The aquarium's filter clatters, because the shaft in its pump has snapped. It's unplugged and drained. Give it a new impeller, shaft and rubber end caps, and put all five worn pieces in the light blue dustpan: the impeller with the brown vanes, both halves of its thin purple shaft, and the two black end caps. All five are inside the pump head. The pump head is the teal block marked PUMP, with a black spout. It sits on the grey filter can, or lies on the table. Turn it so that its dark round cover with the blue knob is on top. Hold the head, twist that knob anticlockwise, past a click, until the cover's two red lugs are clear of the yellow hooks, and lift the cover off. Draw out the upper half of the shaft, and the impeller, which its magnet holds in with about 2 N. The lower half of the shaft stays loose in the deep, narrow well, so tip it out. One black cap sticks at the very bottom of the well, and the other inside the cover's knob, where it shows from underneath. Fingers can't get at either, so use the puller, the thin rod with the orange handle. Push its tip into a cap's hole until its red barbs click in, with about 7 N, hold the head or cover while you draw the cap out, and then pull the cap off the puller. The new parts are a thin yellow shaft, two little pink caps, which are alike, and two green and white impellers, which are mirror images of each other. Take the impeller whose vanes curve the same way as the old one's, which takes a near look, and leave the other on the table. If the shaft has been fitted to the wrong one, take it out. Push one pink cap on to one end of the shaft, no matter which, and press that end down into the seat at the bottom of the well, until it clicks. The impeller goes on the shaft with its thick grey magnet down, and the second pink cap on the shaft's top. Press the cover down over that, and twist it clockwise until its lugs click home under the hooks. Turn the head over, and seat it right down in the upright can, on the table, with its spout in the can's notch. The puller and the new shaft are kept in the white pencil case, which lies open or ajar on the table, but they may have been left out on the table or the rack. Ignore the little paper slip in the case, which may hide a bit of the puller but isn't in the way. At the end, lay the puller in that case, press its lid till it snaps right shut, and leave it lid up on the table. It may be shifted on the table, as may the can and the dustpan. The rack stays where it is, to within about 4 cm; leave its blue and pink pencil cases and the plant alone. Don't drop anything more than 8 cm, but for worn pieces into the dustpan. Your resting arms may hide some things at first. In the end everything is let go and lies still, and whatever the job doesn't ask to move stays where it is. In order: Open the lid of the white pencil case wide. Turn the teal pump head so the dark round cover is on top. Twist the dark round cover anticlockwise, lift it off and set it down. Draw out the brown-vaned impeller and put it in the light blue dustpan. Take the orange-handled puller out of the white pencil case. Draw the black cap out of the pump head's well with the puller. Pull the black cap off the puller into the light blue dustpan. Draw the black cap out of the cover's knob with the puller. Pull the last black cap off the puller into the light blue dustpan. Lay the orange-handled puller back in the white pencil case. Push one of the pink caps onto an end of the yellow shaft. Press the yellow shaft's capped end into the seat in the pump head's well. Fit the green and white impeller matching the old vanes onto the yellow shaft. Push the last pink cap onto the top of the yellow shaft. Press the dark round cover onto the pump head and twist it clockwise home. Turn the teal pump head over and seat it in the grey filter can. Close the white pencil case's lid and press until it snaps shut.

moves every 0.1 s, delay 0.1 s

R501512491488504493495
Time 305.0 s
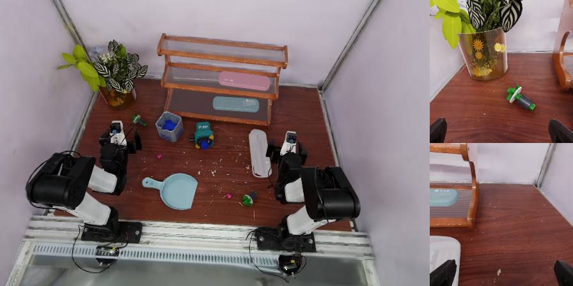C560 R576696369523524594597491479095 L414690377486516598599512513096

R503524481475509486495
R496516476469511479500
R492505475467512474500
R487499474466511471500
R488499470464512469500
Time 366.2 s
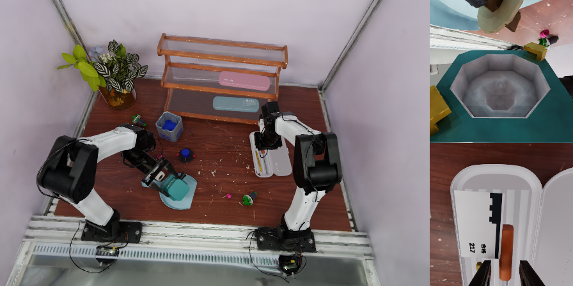C560 R556715370499599516600500509027 L472686315578538450559483579058

R502516498
R502512498
R502509497
R502509497498501500473
R502509497498501500473
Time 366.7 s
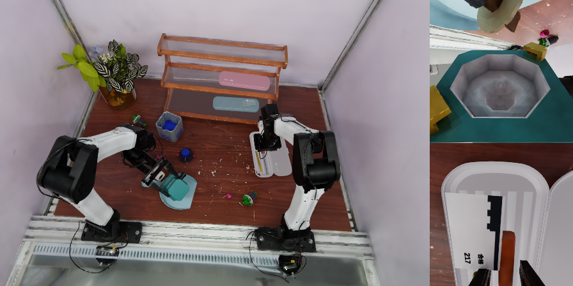C560 R556716371498599516600500509012 L472687315578538450559483579058

R502509497498501499489
R502509497498501499489
R502508497498501499489
R503505495
R503503492496501499490
R503495492496500499490
R503487491496500499490
R503479493497501499490
R502472497
R500471503502500500490
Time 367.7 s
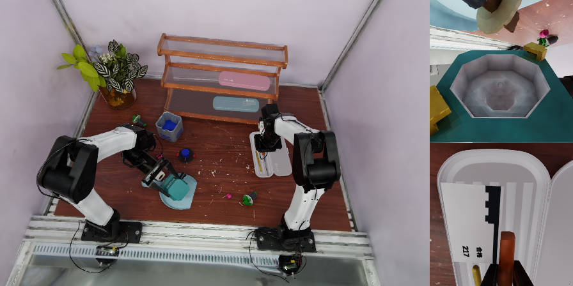C560 R556715368499599511600500509012 L472687316578538450559483579058

R499472506504500500490
R499477504504500500490
R499480504504500500490
R499482504504500501490
R499482504504500501490
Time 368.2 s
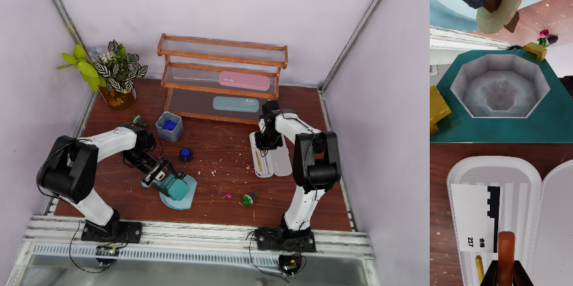C560 R556713369499599511600500509012 L472687316578538450559483579058

R499482505504500501490
R499482505504500501490
R499484505504500500490
R500490503
R500497500
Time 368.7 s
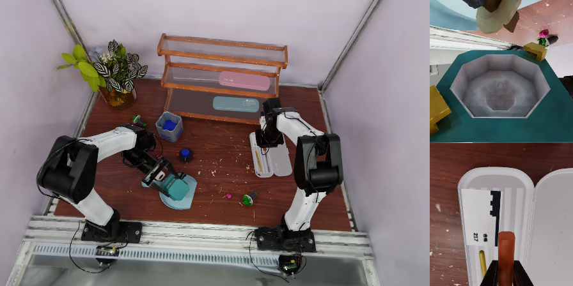C560 R556708370499599515600500509012 L472686316578538450559483579058

R500502499
R500502499
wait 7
R500502499
R500502499
hold
R500502499
hold
R500502499
hold
R487496491498521500490 L499503503505501503490
R474490483498542500490 L499506506510501506490
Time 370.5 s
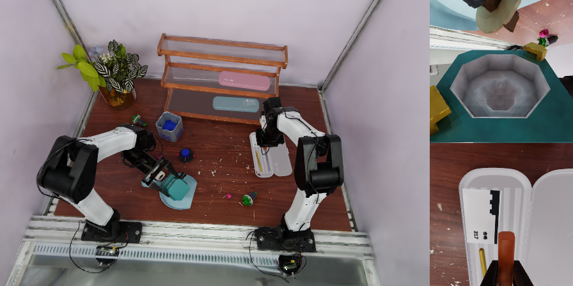C560 R556708370500599515600499505012 L472687316578538451558483579058

R457485479499554501490 L499506513523502511490
R448481479501559501490 L498505517536504516490
R446482483503561501490 L498500522548505519490
R446488483503562500490 L498499528554505521490
R445501481501562500490 L498497533557504521490
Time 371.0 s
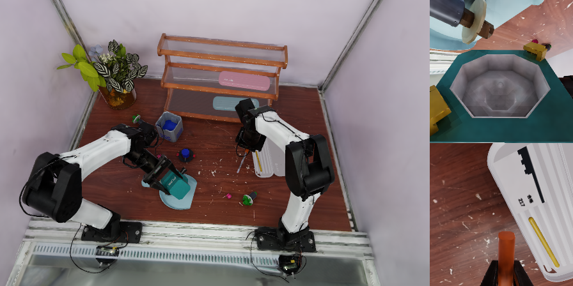C560 R533702364505599513586502448012 L472686318570563465567462564058

R445513479499561500490 L499495539559503521490
R450521481499553499490 L499491543562501520490
R454524484500545499490 L499487546564501518490
R472522492501528499490 L500481549566500517490
R487520498501514499490 L502474553568499515490
